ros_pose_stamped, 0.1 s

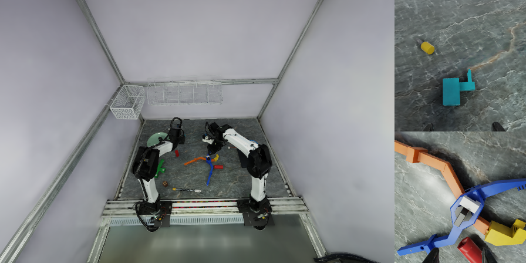R 314 -58 113, -8 28 -96, 63 -73 -26, 34. L 484 173 70, 72 -15 -68, -19 -98 1, 43. Camera -108 38 889, 62 0 -78, -2 -100 -1
right_pose: {position: {x: 0.3139, y: -0.0584, z: 0.1129}, orientation: {x: -0.929, y: -0.340, z: -0.009, w: 0.146}}
right_gripper: {position: 0.0344}
left_pose: {position: {x: 0.4838, y: 0.1726, z: 0.0705}, orientation: {x: 0.913, y: -0.086, z: 0.396, w: 0.043}}
left_gripper: {position: 0.0431}

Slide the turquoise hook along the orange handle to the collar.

right_pose: {position: {x: 0.3197, y: -0.0494, z: 0.1191}, orientation: {x: -0.965, y: -0.222, z: -0.003, w: 0.140}}
right_gripper: {position: 0.0357}
left_pose: {position: {x: 0.4851, y: 0.1802, z: 0.0619}, orientation: {x: 0.918, y: -0.078, z: 0.388, w: 0.027}}
left_gripper: {position: 0.0436}
